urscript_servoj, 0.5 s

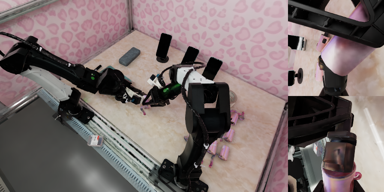R joints 35 103 73 -67 -52 -18, 174 -26 119, -51 61 -61, 50 -36 -79, 31. L joints -60 65 26 3 -18 51, 211 46 109, 65 -51 -56, -68 -5 -73, 13. Camera -169 -224 733, 49 31 -81, 53 -84 0
servoj([0.6063, 1.8026, 1.2663, -1.1633, -0.9105, -0.3094]) # right
rq_move(169) # right
servoj([-1.0435, 1.1408, 0.4573, 0.0579, -0.3066, 0.8870]) # left
rq_move(218) # left

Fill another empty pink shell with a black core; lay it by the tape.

servoj([0.6061, 1.7959, 1.2611, -1.1456, -0.9065, -0.3041]) # right
rq_move(255) # right
servoj([-1.0517, 1.1616, 0.4804, 0.0517, -0.3048, 1.2560]) # left
rq_move(255) # left
